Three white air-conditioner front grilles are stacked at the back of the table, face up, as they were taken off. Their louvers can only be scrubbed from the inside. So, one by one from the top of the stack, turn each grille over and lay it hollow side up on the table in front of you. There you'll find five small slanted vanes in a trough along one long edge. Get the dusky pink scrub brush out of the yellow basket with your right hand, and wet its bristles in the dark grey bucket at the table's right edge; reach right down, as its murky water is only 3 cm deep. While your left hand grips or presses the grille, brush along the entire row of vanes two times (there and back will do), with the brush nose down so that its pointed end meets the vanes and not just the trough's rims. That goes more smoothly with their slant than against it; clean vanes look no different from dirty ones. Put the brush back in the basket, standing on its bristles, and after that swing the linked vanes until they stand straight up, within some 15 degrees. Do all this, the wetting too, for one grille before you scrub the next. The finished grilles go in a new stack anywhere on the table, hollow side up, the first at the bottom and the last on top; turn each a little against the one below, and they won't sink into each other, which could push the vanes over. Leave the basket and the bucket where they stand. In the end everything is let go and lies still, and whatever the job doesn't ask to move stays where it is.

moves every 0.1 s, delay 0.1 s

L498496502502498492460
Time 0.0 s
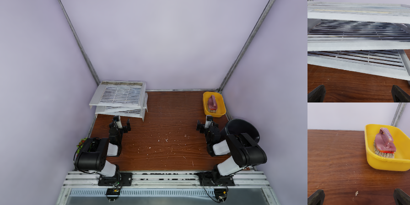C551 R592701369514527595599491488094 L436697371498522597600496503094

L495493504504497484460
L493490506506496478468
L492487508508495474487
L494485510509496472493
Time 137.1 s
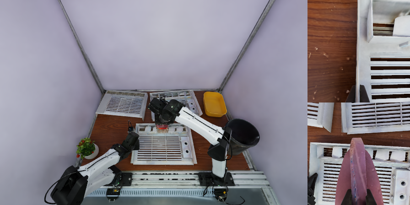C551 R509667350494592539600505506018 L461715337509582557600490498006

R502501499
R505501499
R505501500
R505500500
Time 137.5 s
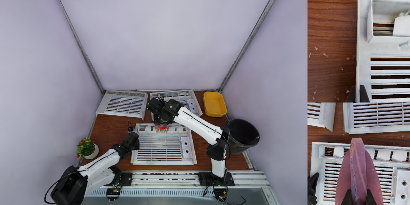C551 R508667350494592539600504506018 L461715337509582557600490498006

R505500500
R504501500
R504501500
R502501500
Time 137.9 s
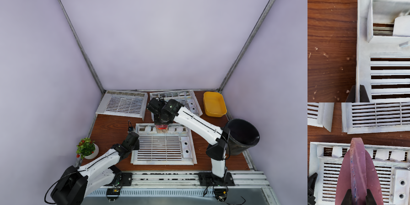C551 R509667350495592539600503506018 L461715337509582557600490498006

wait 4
R487508501499499502490
R474514502497498504490
R461520504496498506490
R452521504495497509490
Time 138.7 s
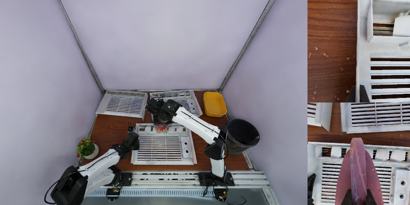C551 R505671351496593537600501506018 L461715337509582557600490498006

R449519502495497511490
R450516501495497512490
R456520500495497512490
R462527499495497511490
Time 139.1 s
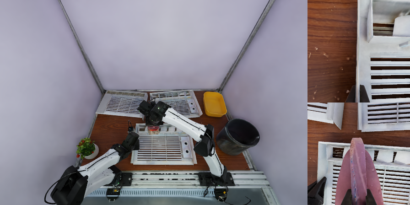C551 R492679353490594533599508508018 L461715337509582557600490498006

R475531498496498508490
R484534497497499505490
R501524496498500502490
R515508497499502501490
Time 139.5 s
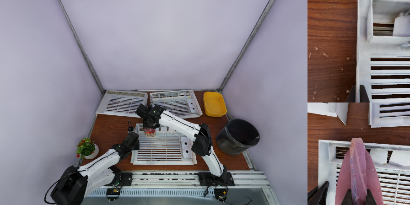C551 R489688353488594531599511508018 L461715337509581557600490498006

R533503496498503497490
R544502494497504494490
R555502495496505492490
R561503496496506490490
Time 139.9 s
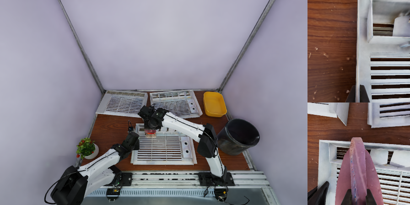C551 R493687352484593533599515506018 L461715337509581557600490498006

R564506496495506489490
R561506496496505490490
R555501496498504492490
R560504495497504491490
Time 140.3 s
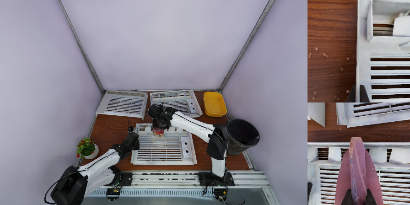C551 R508687352490594532599511500018 L461715337509581557599490498006

R563507495496504489490
R558505495497503491490
R554500495498502493490
R558503494498503492490
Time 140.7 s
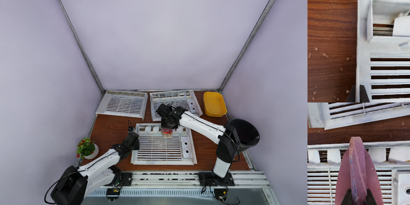C551 R522687352495594532600507495018 L461715337509581557599490498006

R560507493497502491490
R556505493497501492490
R548501494499499495490
R550503494498500494490
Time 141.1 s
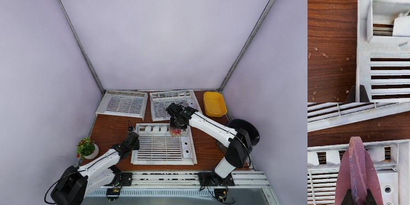C551 R535687352499595532600504492018 L462715337509581557599490498006

R544506492497499494490
R532503493497498496490
R522492495499497498490
R520487495499498498490
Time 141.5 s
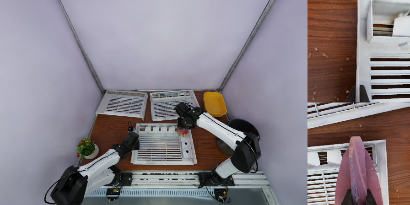C551 R547688352504595530600499490018 L462715337509581557599490498006

R515472494499498498490
R511457494
R517446491505499499490
R525445487510500499490
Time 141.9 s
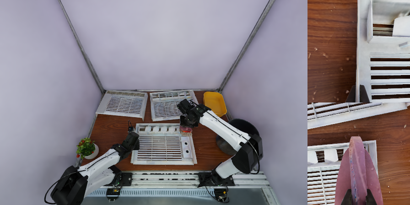C551 R550678352504595532600499491018 L462715337509581557599490498006

R531463481510501498490
R529475483510501498490
R523488488509501498490
R518498491506501497490
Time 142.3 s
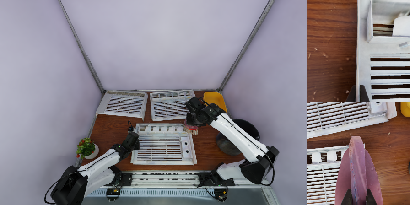C551 R558668347506591541599499489018 L462715337509581557599490498006

R514498495506501498490
R511495498507500500490
R510493498508500501490
R509493499508500501490
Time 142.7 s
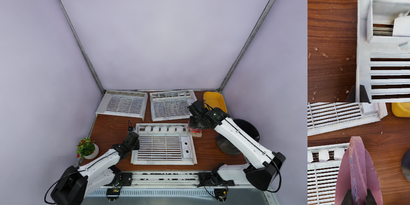C551 R561668344509590543599496488018 L462715337509581557599490498006

R508493500507500501490
R505495502506500501490
R503496503505500501490
R502497503504500501490
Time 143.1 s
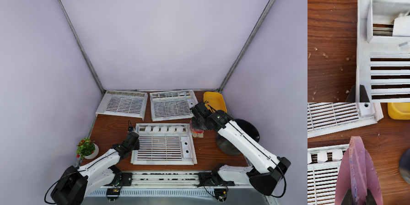C551 R563667343510588547599496487018 L462715337509581557599490498006

R501497502504499501490
R501496502504499502490
R501496502504499502490
R501496502503499502490
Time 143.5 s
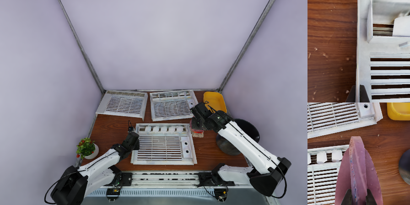C551 R563667344509587548599496487018 L462715337509581557599490498006

R500497502
hold
hold
hold
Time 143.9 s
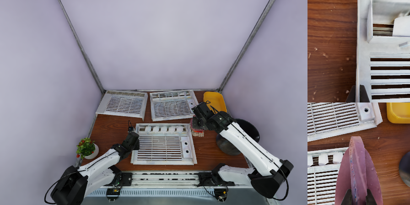C551 R564666344508586550599498488018 L462715337509581557599490498006

hold
hold
hold
hold
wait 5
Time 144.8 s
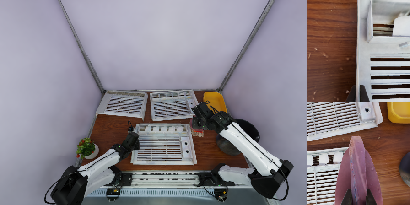C551 R563666344508586550599498488018 L461715337509581557599490498006

R512501509502502499490
R524501519504503498490
R533501526506504498490
R522498521506501498490
R519495523508499499490
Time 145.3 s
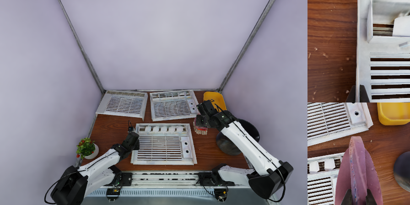C551 R574668350514585550598496480018 L461715337509581557599490498006

R521495526509499499490
R529495531509500499490
R521495525508499498490
R518494527509498498490
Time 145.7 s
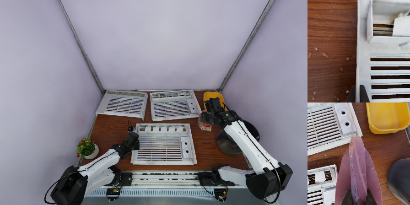C551 R582669355516583554597496477018 L461715337509581557599490498006

R520496530508498498490
R528498534509500498490
R521498529507500499490
R518499530507499499490
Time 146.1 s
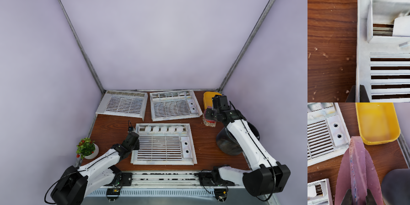C551 R592668363520578559596495474018 L461715337509581557599490498006

R519498534508499499490
R525498539509500498490
R518497532508500498490
R515495534509499498490
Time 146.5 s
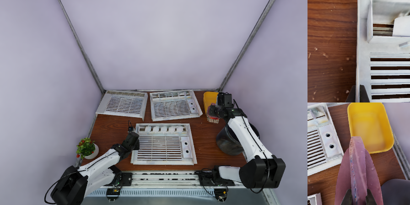C551 R601670370523576561595494471018 L461715337509581557599490498006

R516494538510500499490
R521495544511500499490
R524494548511502498490
R521488552513501498490
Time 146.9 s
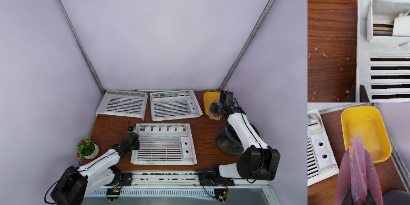C551 R607675378525575562595494468018 L461715337509581557599490498006

R517482553514501497490
R517481554515501497490
R518483554515501497490
R518485552514502497490
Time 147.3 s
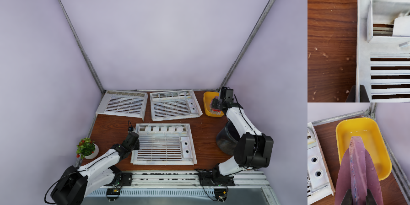C551 R613676391528570566594495466018 L461715337509581557599490498006

R519488552513502498490
R518488552513502498490
R518487550513502497490
R514499542512502497490
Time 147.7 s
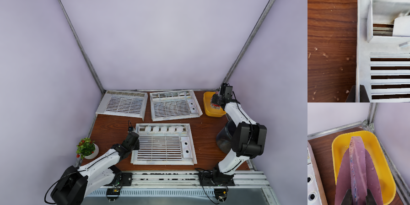C551 R619678404530566569593496463018 L461715337509581557599490498006

R511511535511501497490
R509512527509501498490
R508521521508501498490
R506529516506501498490
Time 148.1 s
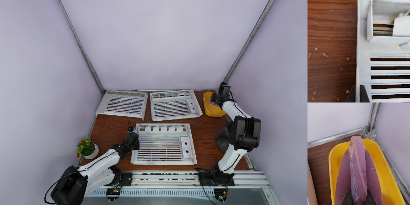C551 R621684411532562572593497462018 L461715337509581557599490498006

R504527513505501499490
R503528513505500499490
R503523512506500498490
R503520512507500498490
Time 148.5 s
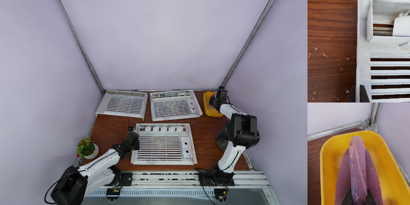C551 R621695411532563571592496462018 L461715337509581557599490498006

R503513511506500498490
R503510511506500499490
R503508510506500499490
R502508509505500499490
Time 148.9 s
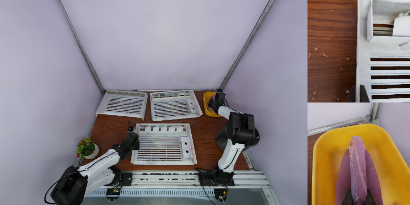C551 R622701412532561573592497462018 L461715337509581557599490498006

R501510508504500499490
R501510507503500499490
R501509507504500499490
R501509507503500499490
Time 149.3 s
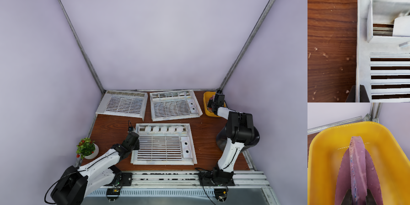C551 R622704413532560573592497462018 L461715337509581557599490498006

R501510507503500499490
R500507507503500499490
R500504506503500499490
R500502505503500499490
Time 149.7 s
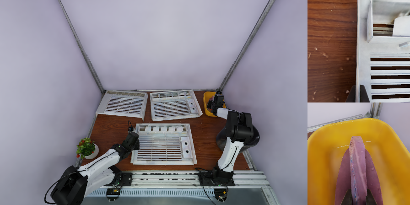C551 R622706413532560573592497462018 L461715337509581557599490498006

R500502505
R500502505
R500502505
R500502504
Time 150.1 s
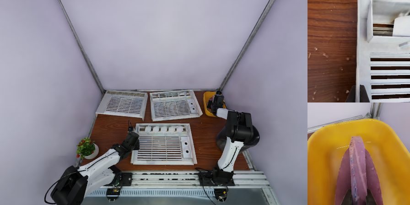C551 R622706414533559574592497462018 L461715337509581557599490498006

R500501503
hold
hold
hold
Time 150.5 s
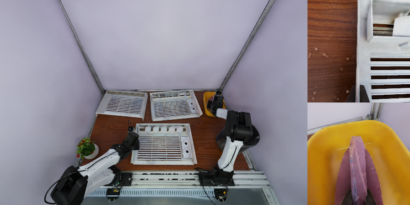C551 R623706414533558575592497462018 L461715337509581557599490498006

hold
R500500500500500500525
R500500500500500500525
R500500500500500500521
R499502498
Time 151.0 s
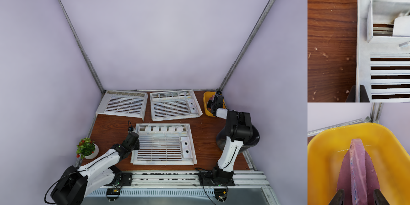C551 R623705415533556575592497461041 L461715337509581557599490498006

R499504498
R499504498
R499490497
R499477497
R494457490497500501500
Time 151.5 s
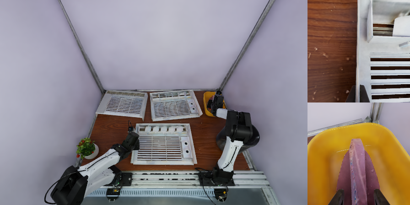C551 R623706414533558575592497461041 L461715337509581557599490498006

R489433486
R480432480499498501500
R469446477497497502500
R462472472492495503500
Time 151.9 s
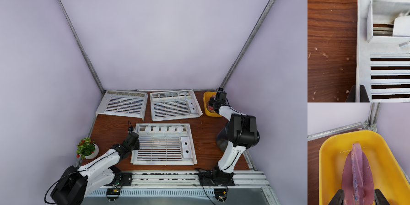C551 R620692410533559574593496462041 L461715337509581557599490498006

R471492477491497503500
R473497473490498503500
R472495469490498503500
R465492464490497504500
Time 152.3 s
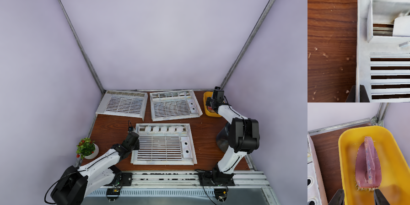C551 R610689405528566570594495467041 L461715337509581557599490498006

R472490472493498503500
R473492471492498503500
R473496468490499503500
R466496463489498503500
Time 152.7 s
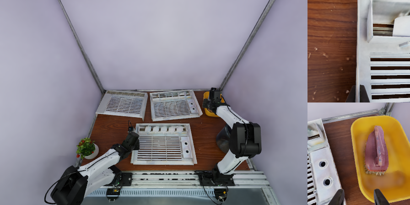C551 R601687398524571566596494472041 L461715337509581557599490498006

R474494470492499503500
R474494470492499503500
R473497468490499503500
R466497465489498503500
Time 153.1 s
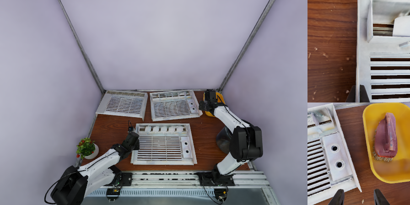C551 R590687390519578560597494477041 L461715337509581557599490498006

R473494472492498503500
R475493474493499503500
R473493475493500503500
R465493473492499503500
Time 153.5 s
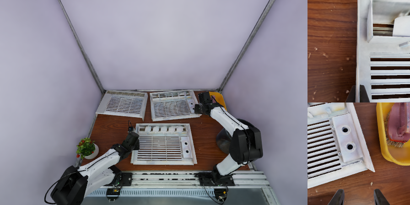C551 R582689384516583553598494481041 L461715337509581557599490498006

R472490479494499503500
R473492480494500503500
R472496479493500503500
R465500477491499503500
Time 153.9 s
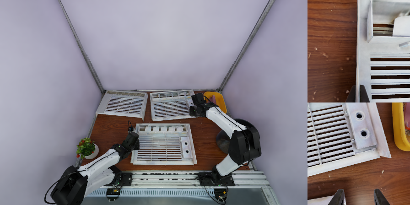C551 R571690378512587548599495485041 L461715337509581557599490498006

R472500481492499502500
R473505482491499502500
R471509480490499502500
R463510478489498503500
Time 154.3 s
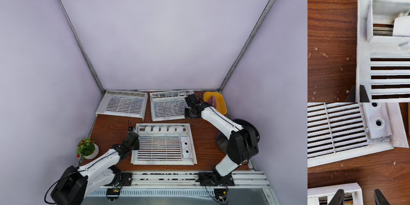C551 R560691374509590543599495489041 L461715337509581557599490498006

R470507481491499503500
R471506482490499503500
R470506480489499503500
R464508479489498503500
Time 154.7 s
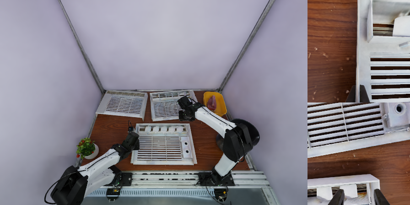C551 R550694370506593536600496493041 L461715337509581557599490498006

R470507479490498503500
R476506481490500502500
R481504484491500502500
R481503485492500502500
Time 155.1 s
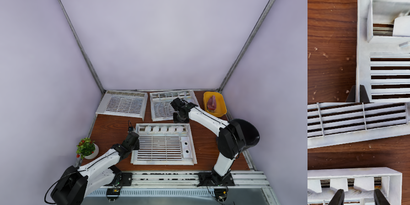C551 R541697367503595531600498497042 L461715337509581557599490498006

R483503484492500501500
R486502485493500501500
R488501487493500501500
R491501488494500501500
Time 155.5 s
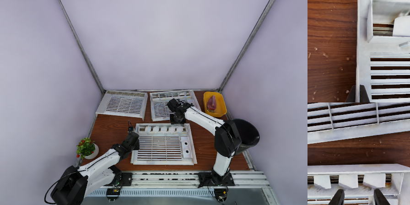C551 R536698364501596527600499498042 L461715337509581557599490498006

R491501488494500500500
R491501488494500500500
R490500488494500500500
R494499489495500500500
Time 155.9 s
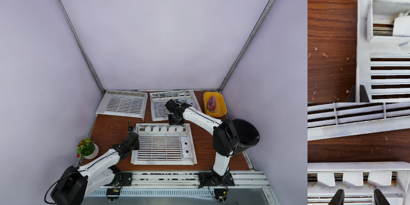C551 R533699363501597524600500499042 L461715337509581557599490498006

R497499490495500500500
R499498491496501500500
R499498492496501500500
R500498492496501500500
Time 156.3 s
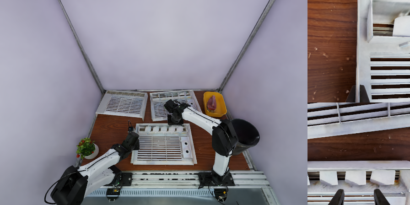C551 R532699363500597524600500499042 L461715337509581557599490498006

R500498492496500500500
R500499493497500500500
R499499495
R499500497
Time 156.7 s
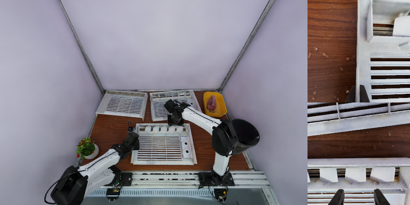C551 R532699361500598521600500499042 L461715337509581557599490498006

hold
hold
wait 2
R500515501
R500530501
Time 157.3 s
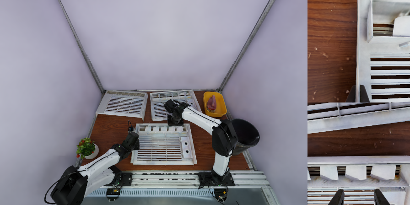C551 R532699361500598521600500499042 L461715337509581557599490498006

R501536500499500500500
R501539500
R498534502
R498532503
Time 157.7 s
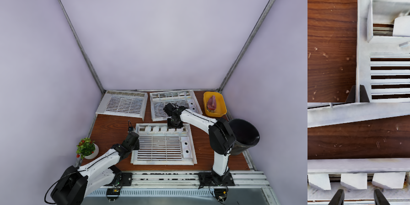C551 R532709360501598518600499499042 L461715337509581557599490498006

R499532503
R496523503
R493513503
R492503502
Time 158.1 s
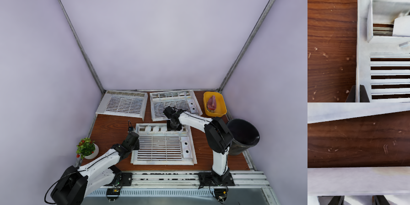C551 R531716360501598519600500499042 L461715337509581557599490498006

R491498500
R491493502
R491489502
R490489502
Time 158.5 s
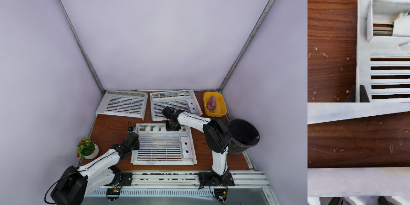C551 R529715360501598519600500499042 L461715337509581557599490498006

R488490501
R489494500
R491496500
R494498500
